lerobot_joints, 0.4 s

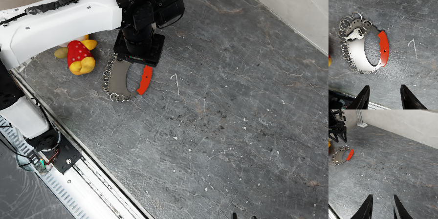R joints 46 37 48 -41 9 5, 190 -147 266, 71 51 -49, 58 -81 -1, 30. L joints -12 99 86 -76 0 -42, 314 241 139, -1 0 -100, 51 -86 0, 48. Camera 145 -2 750, 19 18 -97, 70 -71 0
{"right_j1.pos": 45.8, "right_j2.pos": 36.8, "right_j3.pos": 47.5, "right_j4.pos": -40.9, "right_j5.pos": 9.1, "right_j6.pos": 5.4, "right_grip.pos": 32, "left_j1.pos": -11.9, "left_j2.pos": 99.5, "left_j3.pos": 85.6, "left_j4.pos": -75.5, "left_j5.pos": -0.2, "left_j6.pos": -41.9, "left_grip.pos": 51}

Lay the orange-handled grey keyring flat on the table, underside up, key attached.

{"done": true}
